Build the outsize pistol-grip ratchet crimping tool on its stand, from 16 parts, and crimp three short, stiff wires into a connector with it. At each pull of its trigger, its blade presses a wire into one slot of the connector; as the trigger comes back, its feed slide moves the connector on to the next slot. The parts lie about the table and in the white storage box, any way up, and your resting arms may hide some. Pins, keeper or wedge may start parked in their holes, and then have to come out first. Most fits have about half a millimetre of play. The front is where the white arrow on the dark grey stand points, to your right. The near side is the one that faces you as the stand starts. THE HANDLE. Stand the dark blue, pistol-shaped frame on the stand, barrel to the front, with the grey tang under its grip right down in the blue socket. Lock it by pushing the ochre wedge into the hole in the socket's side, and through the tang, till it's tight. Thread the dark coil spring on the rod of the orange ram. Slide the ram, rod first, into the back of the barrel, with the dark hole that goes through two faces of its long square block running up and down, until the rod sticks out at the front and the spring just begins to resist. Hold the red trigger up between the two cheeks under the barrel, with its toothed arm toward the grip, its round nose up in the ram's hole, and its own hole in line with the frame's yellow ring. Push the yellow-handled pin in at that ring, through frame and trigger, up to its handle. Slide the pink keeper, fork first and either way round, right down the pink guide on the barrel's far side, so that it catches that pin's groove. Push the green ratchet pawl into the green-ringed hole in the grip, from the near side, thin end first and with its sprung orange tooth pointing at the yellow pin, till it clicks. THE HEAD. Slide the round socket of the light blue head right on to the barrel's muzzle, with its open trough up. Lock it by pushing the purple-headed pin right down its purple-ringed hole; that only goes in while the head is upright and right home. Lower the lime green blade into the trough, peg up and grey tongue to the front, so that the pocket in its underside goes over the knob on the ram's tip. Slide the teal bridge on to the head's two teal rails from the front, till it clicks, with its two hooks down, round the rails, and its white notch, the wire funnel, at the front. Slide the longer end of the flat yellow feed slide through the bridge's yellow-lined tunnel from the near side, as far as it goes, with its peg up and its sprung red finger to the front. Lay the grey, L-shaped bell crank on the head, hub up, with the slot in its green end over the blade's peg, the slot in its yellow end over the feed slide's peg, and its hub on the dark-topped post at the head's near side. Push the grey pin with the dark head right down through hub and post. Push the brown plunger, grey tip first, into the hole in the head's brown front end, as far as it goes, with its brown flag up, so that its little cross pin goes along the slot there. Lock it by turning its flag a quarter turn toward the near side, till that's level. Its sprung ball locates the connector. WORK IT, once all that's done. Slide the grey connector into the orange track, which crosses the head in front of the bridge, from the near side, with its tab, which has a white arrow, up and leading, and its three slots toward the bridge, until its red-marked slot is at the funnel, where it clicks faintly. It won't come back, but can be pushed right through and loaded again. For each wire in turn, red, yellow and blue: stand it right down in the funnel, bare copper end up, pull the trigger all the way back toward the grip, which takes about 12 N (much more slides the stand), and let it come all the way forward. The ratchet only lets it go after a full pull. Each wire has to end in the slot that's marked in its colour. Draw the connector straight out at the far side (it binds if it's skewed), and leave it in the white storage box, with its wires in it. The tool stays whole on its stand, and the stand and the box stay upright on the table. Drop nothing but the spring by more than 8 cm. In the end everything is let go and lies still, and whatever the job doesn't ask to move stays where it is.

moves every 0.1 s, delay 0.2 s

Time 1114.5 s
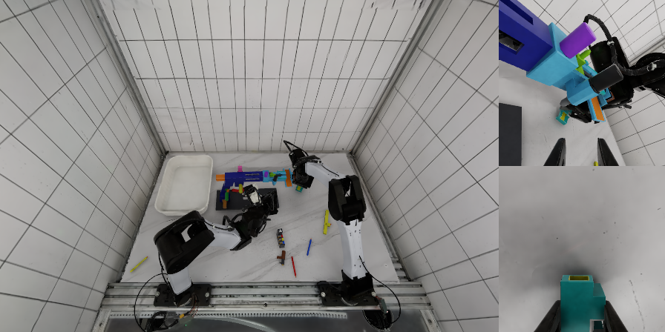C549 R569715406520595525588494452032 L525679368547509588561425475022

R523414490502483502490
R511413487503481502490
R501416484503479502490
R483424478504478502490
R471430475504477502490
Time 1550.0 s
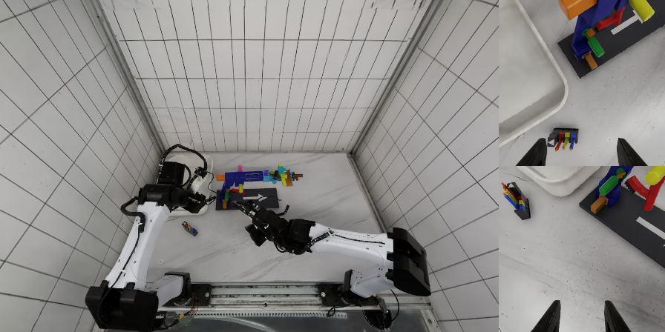C549 R505683335450571550573504568035 L451669351522587544588502452052

R554498499497507495500 L484529497498503502510
R544497499498506496500 L489521499499504501500
R543498498498505496500 L490521500500504501517
R545501496497505495500 L489523501501503501517
R553501497496506495500 L486530499500503501509
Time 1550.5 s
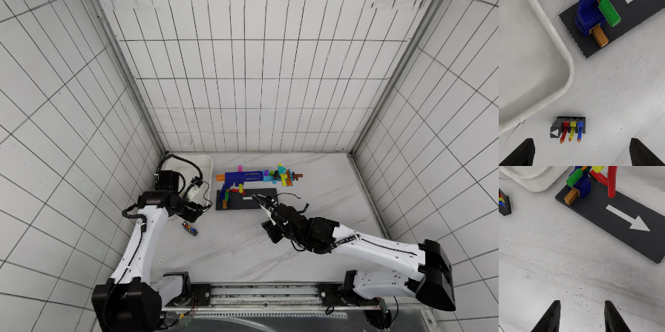C549 R520679336455572553579504562035 L444681348519590539587503451084

R541500496497504496500 L490522501
R540500496496502496500 L489521502501503501500
R542502496496502495500 L489524503501503501500
R549500498496503495500 L485534500499502501500
R549496497496503496500 L486538497497502501500
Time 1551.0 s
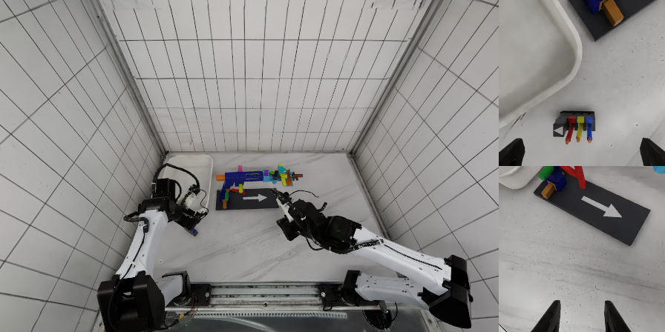C549 R536675338462574555584504554035 L439692346516592537587505451088

R548496497496502496500 L487540496495501500500
R545497498495501496500 L488541494495501500500
R530497495497499497500 L491528497497501500500
R528492497498498498500 L495515501
R530488500498499499500 L498503505
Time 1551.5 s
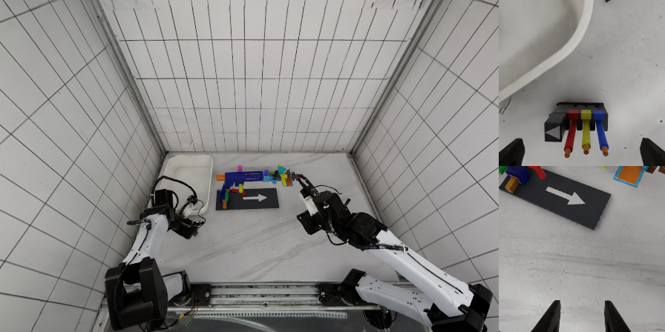C549 R553673341470577556589503545035 L434707341515594529587501451088

R539484505499501499500 L498502504
R539483506499502499500 L499503501
R536485505499501498500 L499503500
R535486506498501498500 L500503499
R524491503498499498500
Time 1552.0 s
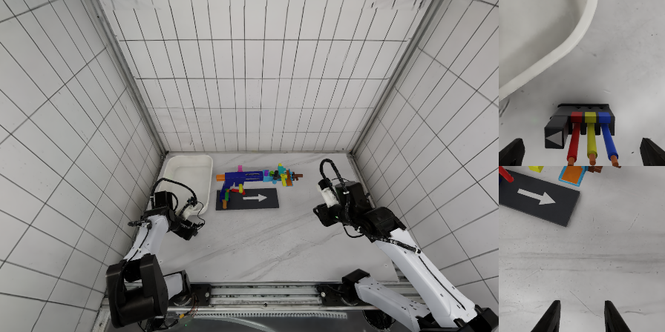C549 R569668345476578557593502536035 L434707343514594531587503450088

R524492504498500499500
R526492506498502499500
R532487510498505499500
R525488509499503499500
R519490508499501499500
